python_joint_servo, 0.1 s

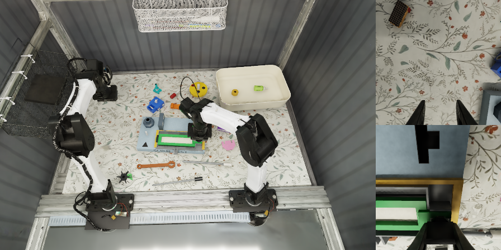R joints 40 105 78 -62 1 44, 259 -88 72, 1 1 -100, -8 -100 -1, 31. L joints 3 112 100 -57 2 3, 458 322 145, 36 -1 -93, -1 -100 0, 35. Camera -182 -48 959, 50 1 -86, -3 -100 -3
right.servo_j([0.693, 1.833, 1.359, -1.080, 0.012, 0.777])
right.gripper.move(0.031)
left.servo_j([0.052, 1.947, 1.749, -0.998, 0.029, 0.055])
left.gripper.move(0.035)

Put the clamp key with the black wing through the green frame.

right.servo_j([0.691, 1.853, 1.364, -1.079, 0.013, 0.775])
right.gripper.move(0.000)
